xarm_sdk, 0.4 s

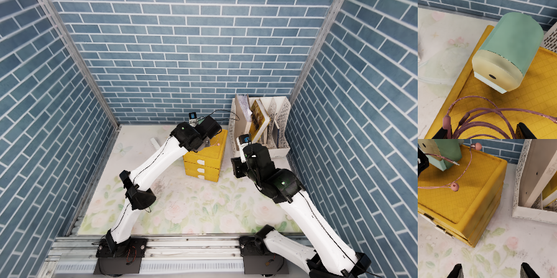R 256 -188 318, 76 20 -62, 26 -97 0, 50. L 381 -13 289, 68 6 -73, 16 -99 7, 55. Camera -117 -51 891, 64 -2 -77, -1 -100 2
right.set_servo_cartesian([255.6, -187.6, 317.7, 179.7, -51.9, 15.1])
right.set_gripper_position(471)
left.set_servo_cartesian([381.4, -13.5, 289.3, 174.8, -43.1, 12.6])
left.set_gripper_position(521)

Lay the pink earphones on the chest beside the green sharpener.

right.set_servo_cartesian([255.7, -187.6, 317.8, 179.7, -51.9, 15.1])
right.set_gripper_position(473)
left.set_servo_cartesian([383.3, -12.1, 272.5, 179.5, -42.2, 10.0])
left.set_gripper_position(137)
